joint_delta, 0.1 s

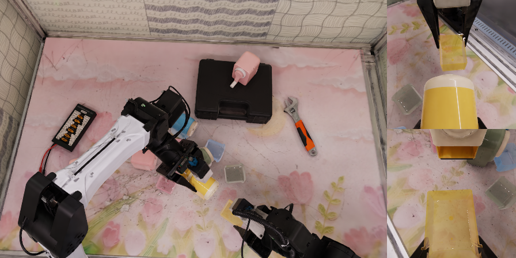R joints 55 46 31 -34 -2 -2, 140 -99 129, 35 55 -76, 83 -55 -1, 46. L joints -32 110 89 -75 51 97, 227 16 170, -46 -65 -60, -81 58 -1, 47. Camera 77 22 911, 35 1 -94, 5 -100 0

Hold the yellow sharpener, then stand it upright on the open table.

R505522511548520514454 L500497502493518502454
